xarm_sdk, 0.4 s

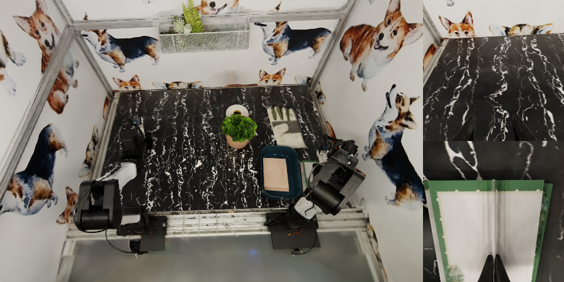R 184 -458 29, 18 -3 -98, -11 -99 1, 2. L 380 314 134, 90 4 -43, 2 -100 -6, 40. Camera -191 1 983, 52 1 -86, -3 -100 -3
right.set_servo_cartesian([183.8, -457.6, 29.4, 179.6, -10.2, -6.1])
right.set_gripper_position(22)
left.set_servo_cartesian([380.5, 313.5, 134.3, -172.1, -64.0, -6.2])
left.set_gripper_position(370)

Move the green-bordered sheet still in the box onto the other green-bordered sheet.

right.set_servo_cartesian([182.5, -456.9, 28.0, 179.7, -10.3, -6.5])
right.set_gripper_position(390)
left.set_servo_cartesian([380.5, 313.5, 134.1, -172.1, -64.0, -6.2])
left.set_gripper_position(365)
